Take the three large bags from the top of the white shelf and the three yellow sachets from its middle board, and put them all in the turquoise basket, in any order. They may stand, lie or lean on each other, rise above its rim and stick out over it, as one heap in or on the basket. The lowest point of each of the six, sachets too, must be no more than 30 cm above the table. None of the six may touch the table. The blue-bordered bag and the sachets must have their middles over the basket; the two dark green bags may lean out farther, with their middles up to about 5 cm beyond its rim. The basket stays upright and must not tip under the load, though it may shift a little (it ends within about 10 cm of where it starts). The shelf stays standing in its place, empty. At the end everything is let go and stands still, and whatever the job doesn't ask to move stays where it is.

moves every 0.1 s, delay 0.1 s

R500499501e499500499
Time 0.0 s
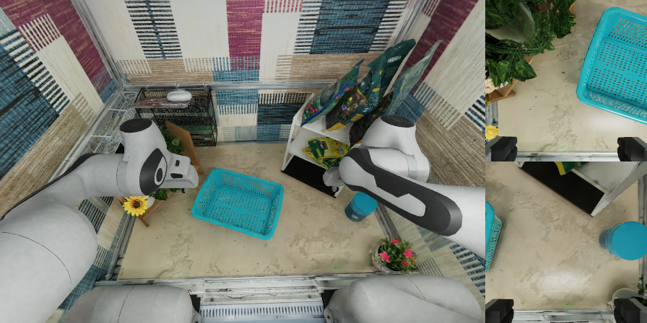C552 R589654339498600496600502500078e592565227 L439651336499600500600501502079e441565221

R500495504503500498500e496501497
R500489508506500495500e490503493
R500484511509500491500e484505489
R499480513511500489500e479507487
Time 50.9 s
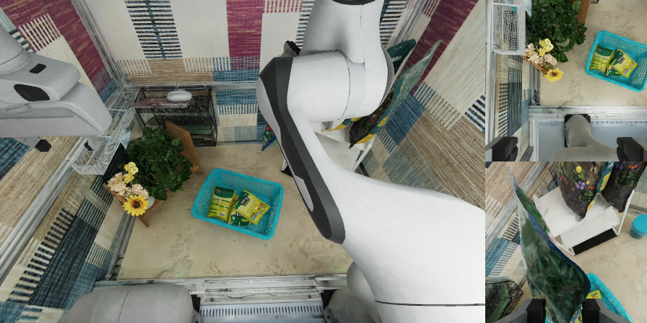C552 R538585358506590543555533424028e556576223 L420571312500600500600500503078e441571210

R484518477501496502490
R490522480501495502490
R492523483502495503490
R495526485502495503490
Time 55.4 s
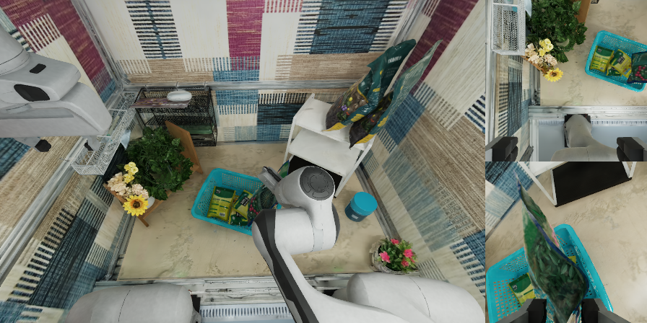C552 R530654333490591541569535437027e568587201 L420571312500600500600500503078e441571210

R500507500e493506498
R500507500501501499490
R500506500
R501507500
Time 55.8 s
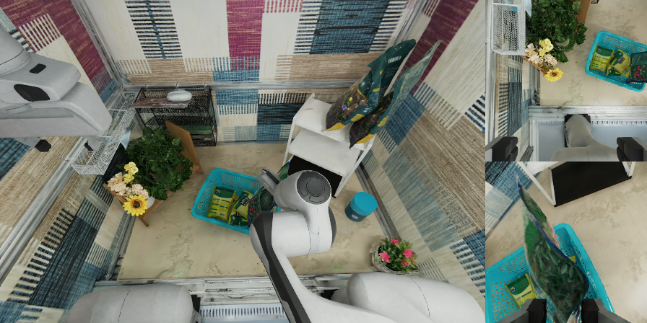C552 R529657333492590542569536437027e566588201 L420571312500600500600500503078e441571210

R501507501
R500507501
R500507501
R500507501
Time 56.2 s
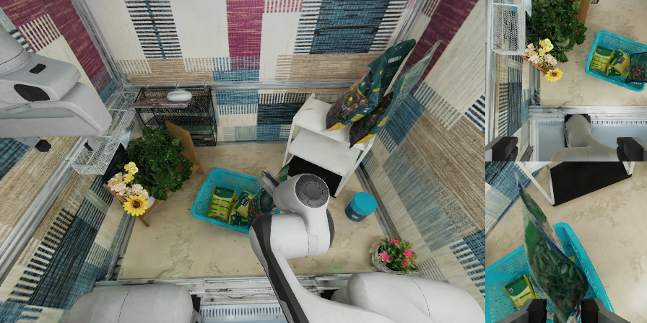C552 R529659333492590542569536437027e566588201 L420571312500600500600500503078e441571210

R501507501e494503500
R500507501e493504500
R501507501
R500507500
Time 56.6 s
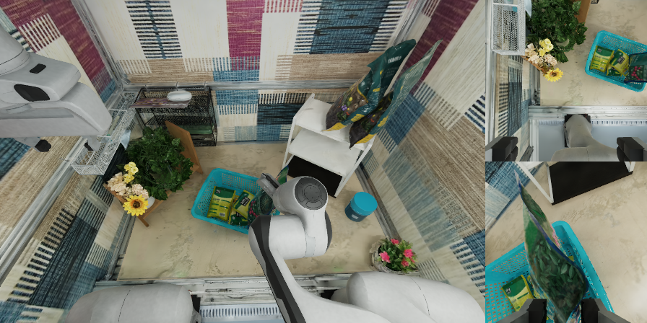C552 R530662333492590542569536437027e564588202 L420571312500600500600500503078e441571210

R500508500
R501508500
R501508501
R500509500
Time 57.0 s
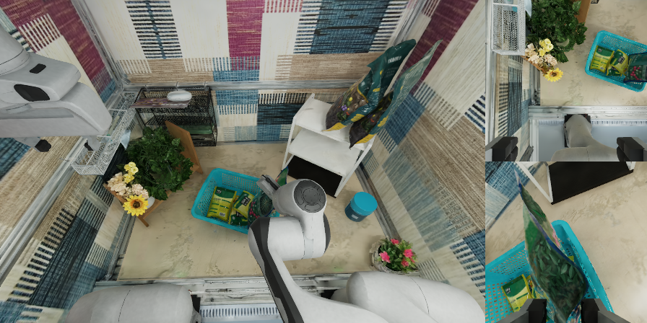C552 R530664333491590543569536437026e564587203 L420571312500600500600500503078e441571210

R500500500
R500500500500500500490
hold
R500502500
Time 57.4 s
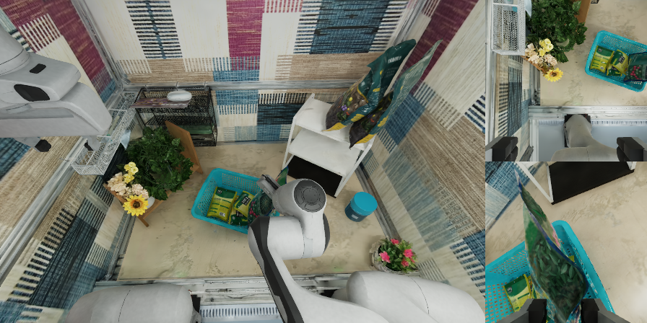C552 R530664333491590543568537437026e563587203 L420571312500600500600500503078e441571210

R500502500500500500540
R501502500500500500540
R501502500500500500539
R501503498499500499517
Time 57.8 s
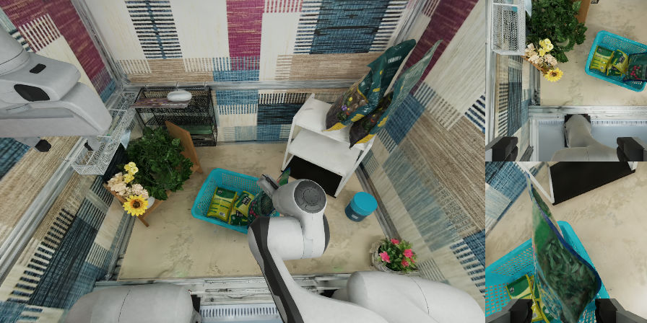C552 R530664334491590543568537437068e563587203 L420571312500600500600500503078e441571210

R500502499
hold
hold
hold
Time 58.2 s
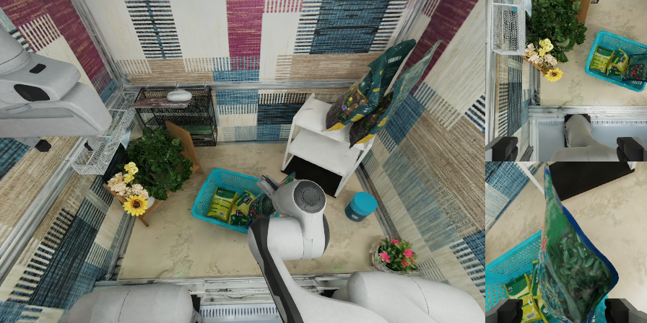C552 R530664333492590543569536437064e564589201 L420571312500600500600500503078e441571210

hold
R501486494
R502473487
R503463482
R504465482
R505461491
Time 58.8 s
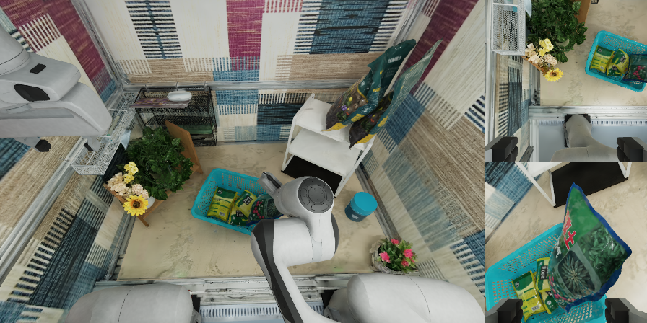C552 R530652328492590543569537437064e569596194 L420571312500600500600500503078e441571210

R502455496
R500452499
R501453499
R502473500
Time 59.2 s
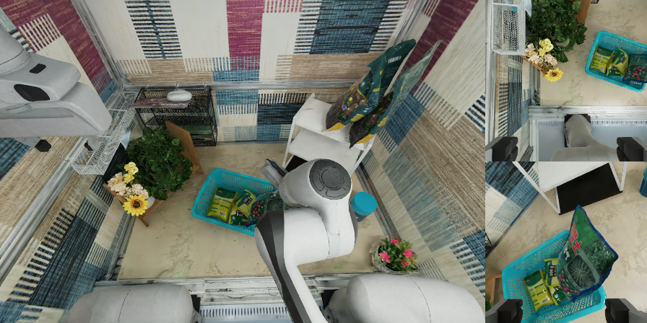C552 R531633327492590543568537437064e570600191 L420571312500600500600500503078e441571210

R501492499
R501505500
R500502500
hold
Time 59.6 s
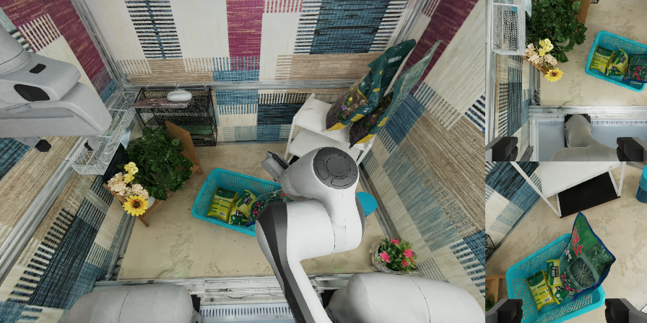C552 R531631327492590543569536437064e569600191 L420571312500600500600500503078e441571210

hold
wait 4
R499500501e498499501
R498498505499500497500e492496505
R496495510498500494500e482492512
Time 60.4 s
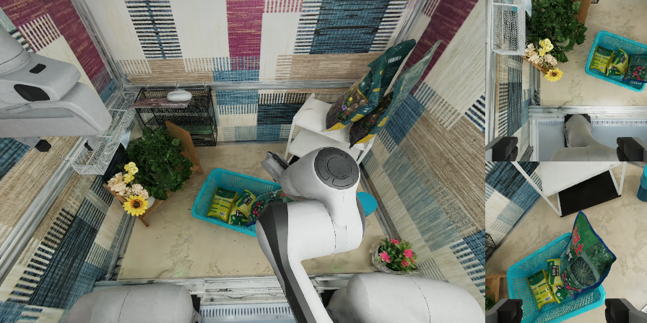C552 R531631327492590543569536437064e568598193 L420571312500600500600500503078e441571210

R493491518497500490500e470488520
R492488523496500487500e462486527
R492487528494501485500e459484535
R494485533492501485500e459482542
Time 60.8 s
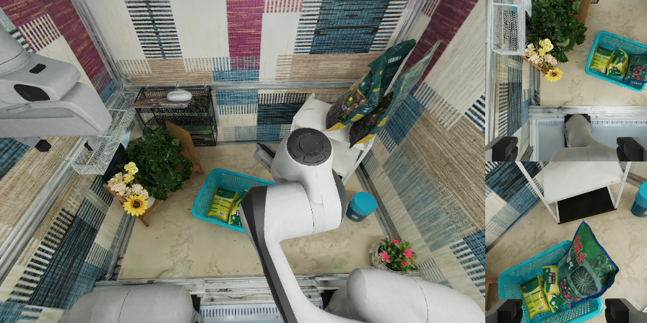C552 R528627335508592538574520436064e557593202 L420571312500600500600500503078e441571210

R496483539491501485500e460480551
R500480544491501484500e463480557
R503477547490501485500e469480563
R510473550490502486500e477480567
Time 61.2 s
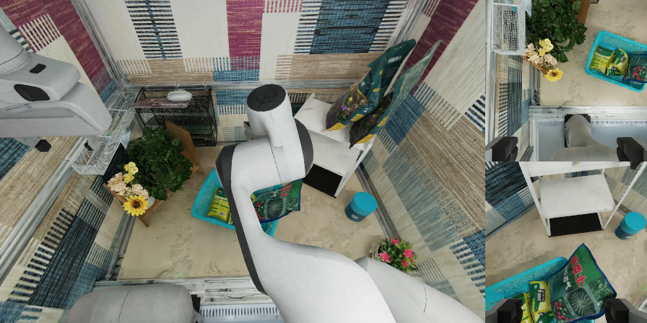C552 R528619352528592527576496435064e544585223 L420571312500600500600500503078e441571210

R518468552490502488500e486480571
R525463552491503489500e496480570
R532457549492504491500e504482568
R540452546493504492500e512483565
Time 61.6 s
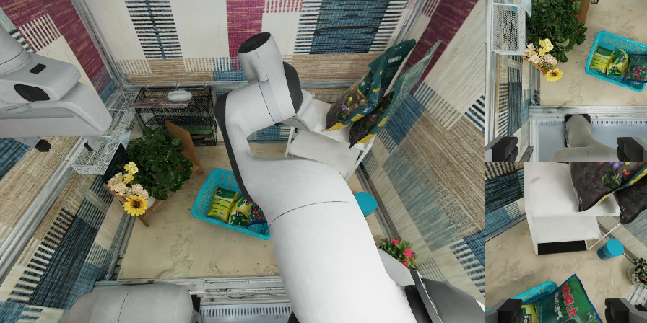C552 R539605373542590514571477433064e541578249 L420571312500600500600500503078e441571210

R548447540495505494500e520485559
R552445532497506495500e525486551
R555444524499506496500e528488543
R555446516500506497500e529490536
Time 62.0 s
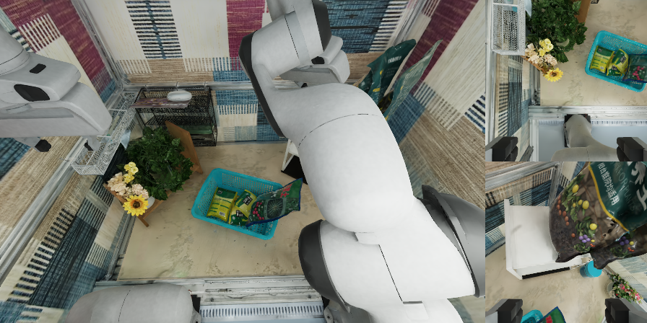C552 R561582388549587507564470429064e550572270 L420571312500600500600500503078e441571210

R553450509501506498500e528492529
R548456502501506498500e525494523
R540464498501506498500e521495517
R528474497501505499500e515497512
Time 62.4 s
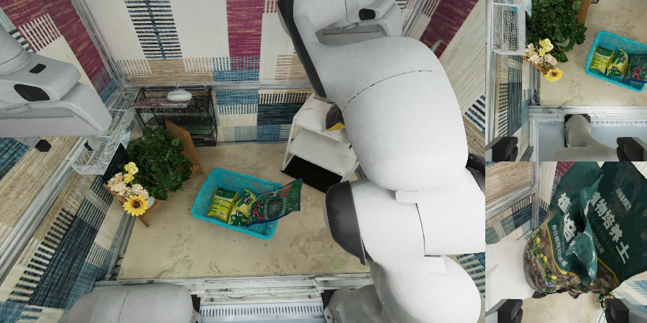C552 R582564390551586505557471423064e559568280 L420571312500600500600500503078e441571210

R515485498e509499508
R504495499e502500503
hold
hold
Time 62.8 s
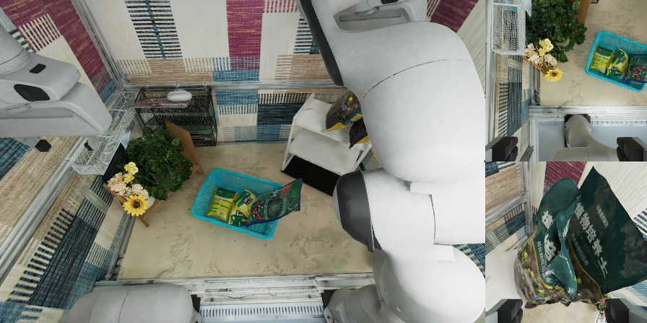C552 R586560390551586505556472422064e563568282 L420571312500600500600500503078e441571210

hold
hold
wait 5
R510502507
R521505515
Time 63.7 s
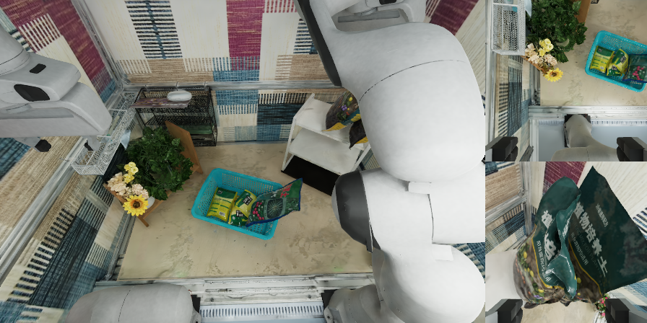C552 R587560390551586504555471422064e563568284 L420571312500600500600500503078e441571210

R528507521
R525507521
R520510517
R519513514
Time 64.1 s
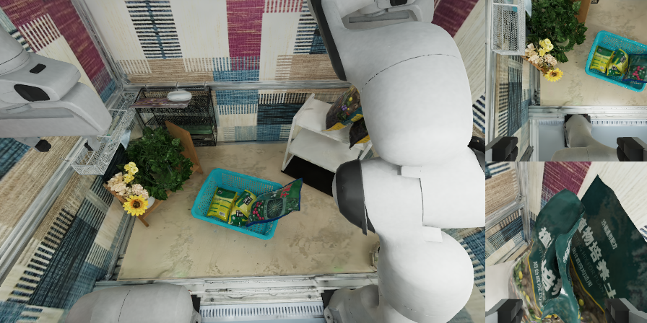C552 R598563398551586504555471422064e565569289 L420571312500600500600500503078e441571210

R513511508
R509511504
R507512501
R509514501
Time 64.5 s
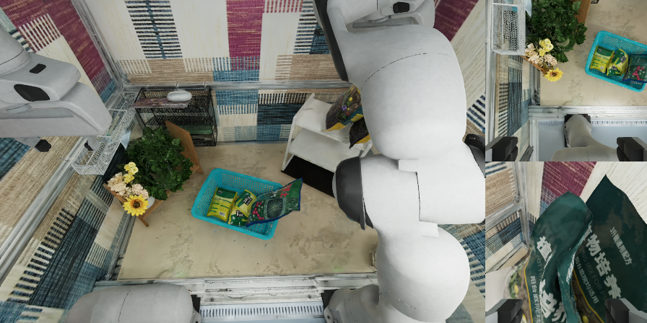C552 R602568400551586504555471422064e565569290 L420571312500600500600500503078e441571210

R506509501
R503506500
R503506500
R504508500
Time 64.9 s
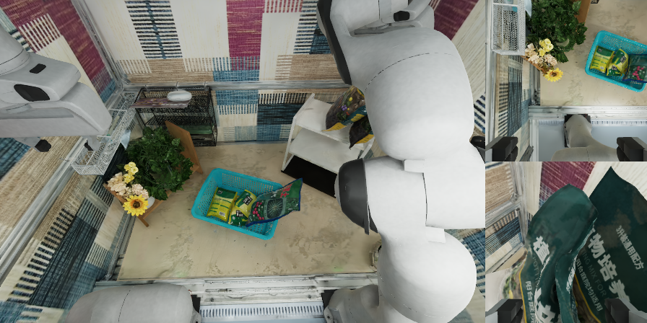C552 R604571400551586504555471422064e566569288 L420571312500600500600500503078e441571210

R505507501
R504506500
R504507500
R503506500
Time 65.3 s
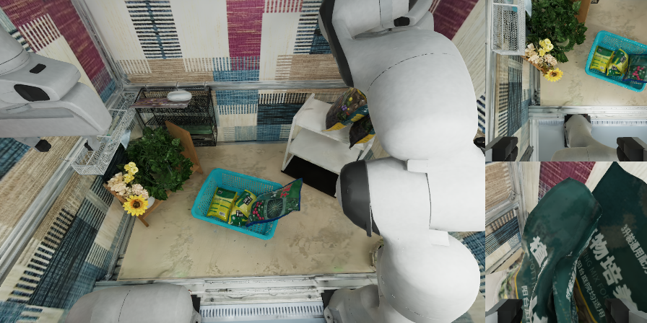C552 R606574400551586504555471422064e566568287 L420571312500600500600500503078e441571210

R501503500500500500460
R500500500500500500460
R500500500500500500460
R500500500500500500465
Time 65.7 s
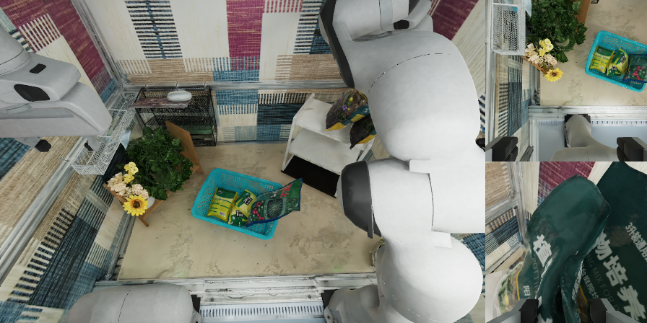C552 R606575401551586504555471422035e566568286 L420571312500600500600500503078e441571210

R500500500500500500466
R500500500500500500466
R500500500500500500466
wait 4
R493488502
R485477504
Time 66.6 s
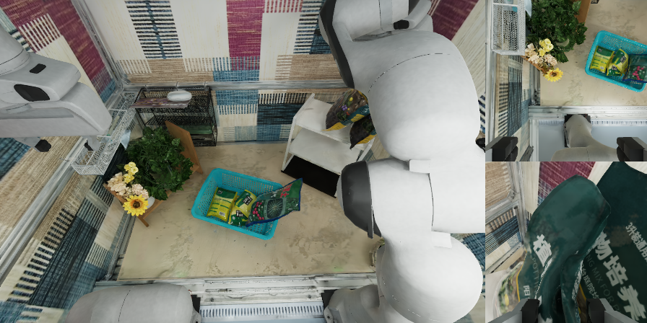C552 R606575401551586504555471422035e565568287 L420571312500600500600500503078e441571210

R475473498
R470480490501498501490
R469491482
R472494479502498501490
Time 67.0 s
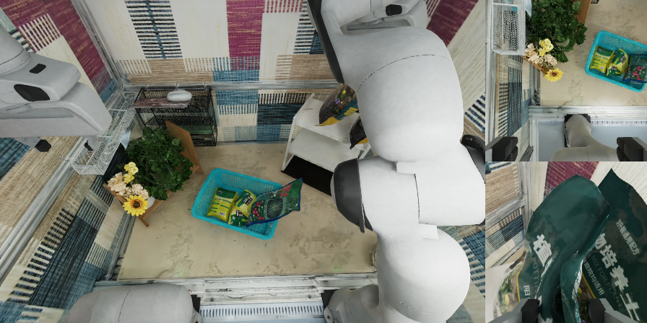C552 R594567398550586505557472423035e564569287 L420571312500600500600500503078e441571210

R473497477
R472497478501499501490
R472496478501499501490
R472496478501498502490
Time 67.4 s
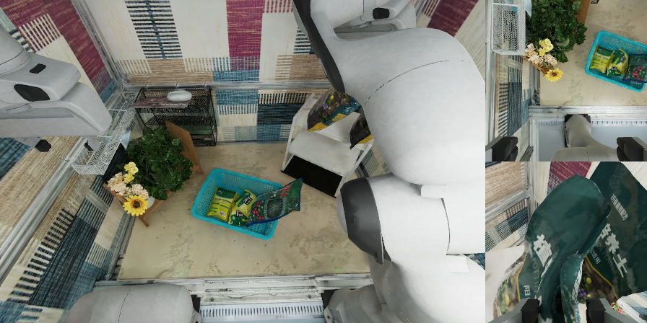C552 R583567389549587506558472423035e562566277 L420571312500600500600500503078e441571210

R472496478502498502490
R471497478
R472497479501499501490
R471498479501498501490
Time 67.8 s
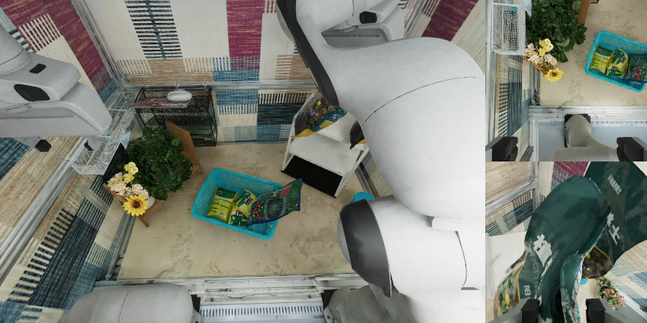C552 R571566380548588508560474424035e559566268 L420571312500600500600500503078e441571210

R472500479502498502490
R472502479502498501490
R472507480501498502490
R473509481501498502490
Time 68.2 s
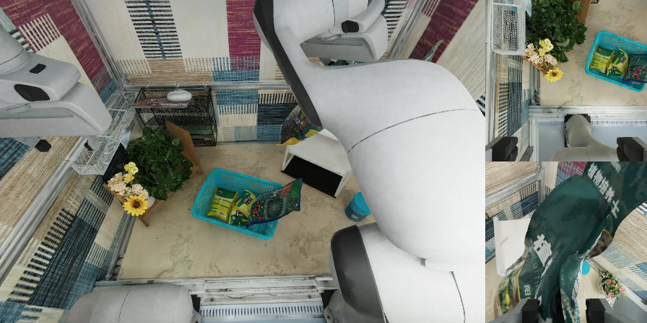C552 R559568372546588510563476426034e554568260 L420571312500600500600500503078e441571210

R475512482502498503490
R475514483503497502490
R477520485502497502490
R478522486502497502490
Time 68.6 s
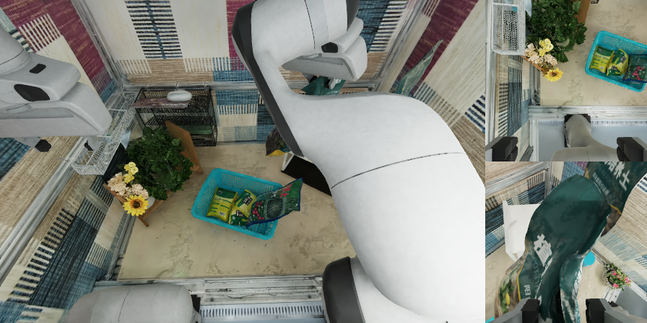C552 R548575365543589513566479428034e550570251 L420571312500600500600500503078e441571210

R480524488502497503490
R481524489503497503490
R481525489502497503490
R481525490503497503490
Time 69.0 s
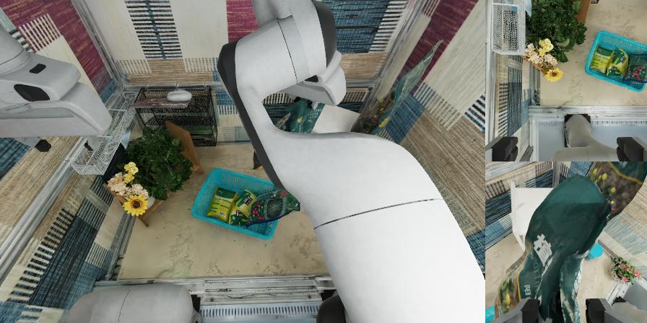C552 R540586360539591516569482430034e548574242 L420571312500600500600500503078e441571210

R481525489503497503490
R482525489502497503490
R482525489502497503490
R481525490502497503490
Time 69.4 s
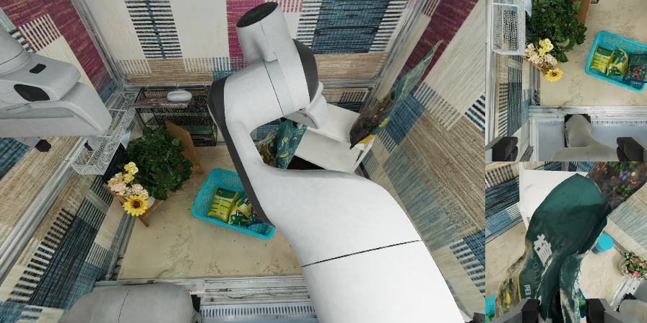C552 R532597355535592519573485433034e546577234 L420571312500600500600500503078e441571210

R481525490503497503490
R480526489502498503490
R481525490502498503490
R482526491502497503490
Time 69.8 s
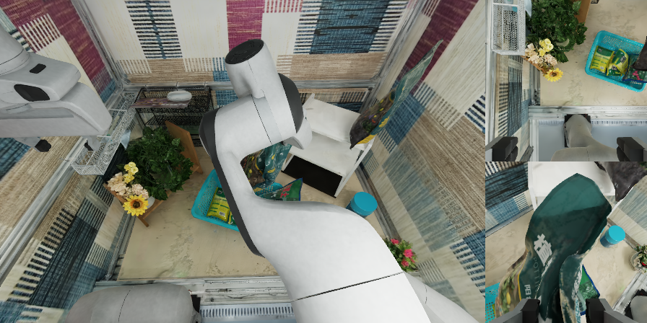C552 R524609351532592521575489435034e546580228 L420571312500600500600500503078e441571210

R483527492503497503490
R485529492503498503490
R489530494
R491531497501499502490
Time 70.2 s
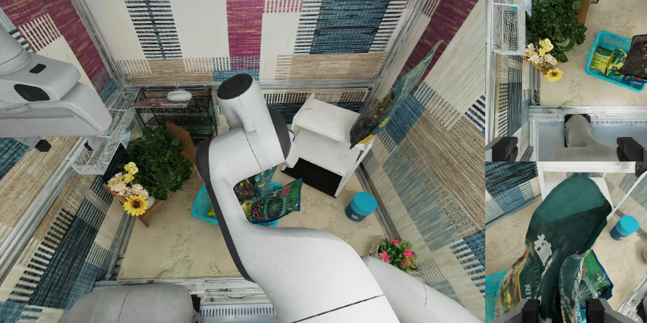C552 R518622347529593524578492437034e545583223 L420571312500600500600500503078e441571210

R495528499
R497524500
R499518500
R499508500
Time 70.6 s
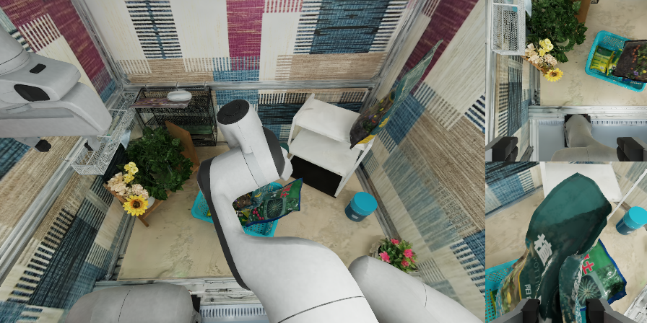C552 R517634347528593524578492438034e544585222 L420571312500600500600500503078e441571210

R499506500
R499505500
R499508500
R499507501
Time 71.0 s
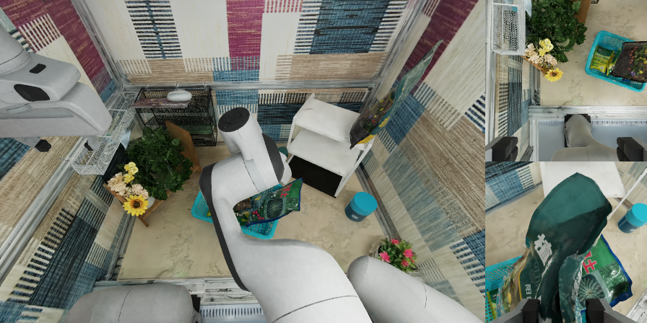C552 R517638347528593524578492438034e544585221 L420571312500600500600500503078e441571210

R498504501
R499504501
R499504501
R499504501
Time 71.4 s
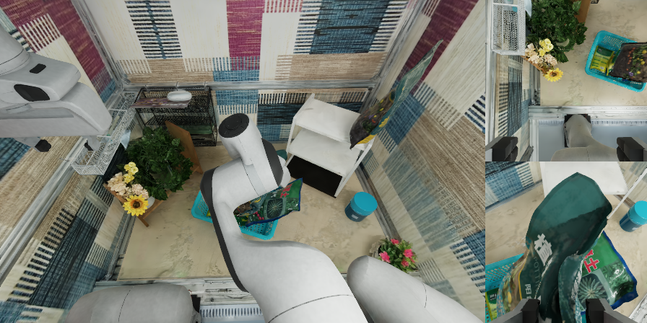C552 R517641347528593524578492438034e543586221 L420571312500600500600500503078e441571210

R499501501
R499499501
R499497501
R499497501
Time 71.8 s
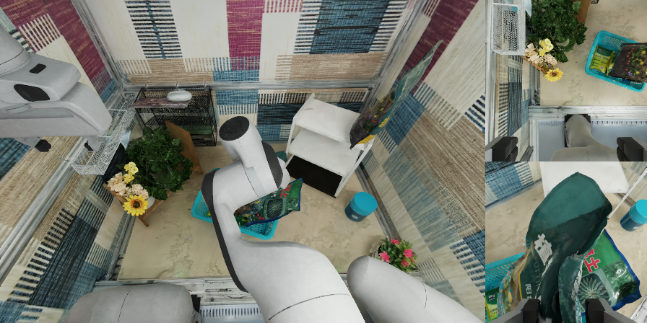C552 R517642347528593524578492438034e543586221 L420571312500600500600500503078e441571210

R499497501
R499497501
R499497501
R499498500
hold
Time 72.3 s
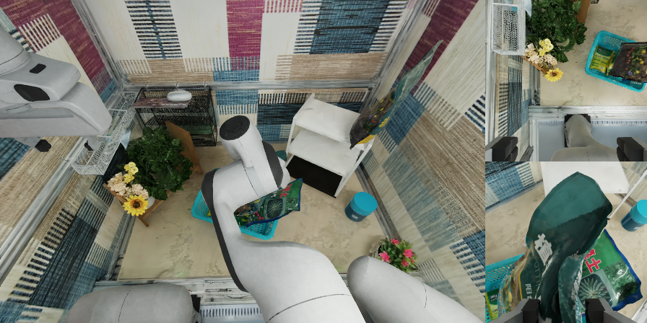C552 R516641347527593525578493438034e543586221 L420571312500600500600500503078e441571210

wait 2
R500502500
R500506500
R500507500
R500508501
R500507501
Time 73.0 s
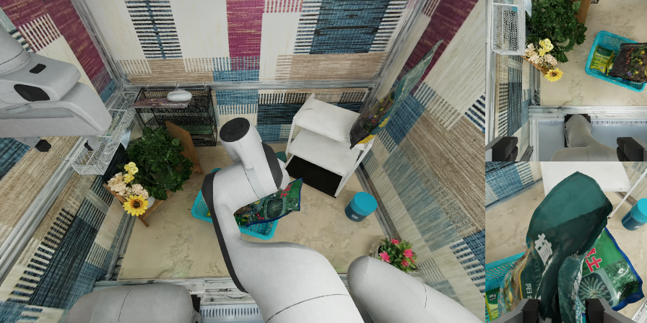C552 R516643347527593524578493438033e543586221 L420571312500600500600500503078e441571210

R500506501
R500507501
R500507501
R500507501
